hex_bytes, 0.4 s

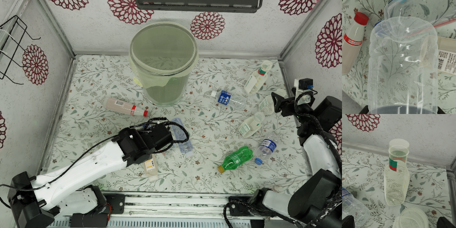R 452 653 415, -18 33 93, 97 -8 22, 80. L -108 708 228, -17 89 43, 28 46 -84, 58. Camera 860, 2 90 44, 100 -2 0

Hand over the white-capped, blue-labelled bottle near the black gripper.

8CA70D8E39406627350016616319227A067B95A848
